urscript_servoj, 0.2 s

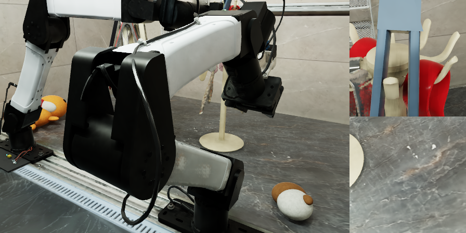R joints -4 31 42 -55 0 0, 195 -320 184, 70 -6 -71, -8 -100 0, 56. L joints -73 118 115 -6 -60 -7, 305 -176 367, 97 -21 -8, -22 -98 -2, 5. Camera -374 -458 372, 80 49 -34, 53 -85 0
servoj([-0.0699, 0.5434, 0.7282, -0.9665, 0.0066, 0.0012]) # right
rq_move(103) # right
servoj([-1.2686, 2.0614, 2.0066, -0.1122, -1.0515, -0.1211]) # left
rq_move(241) # left

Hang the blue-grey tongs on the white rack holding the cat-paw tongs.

servoj([-1.2650, 2.0445, 1.9982, -0.1273, -1.0492, -0.1102]) # left
rq_move(255) # left
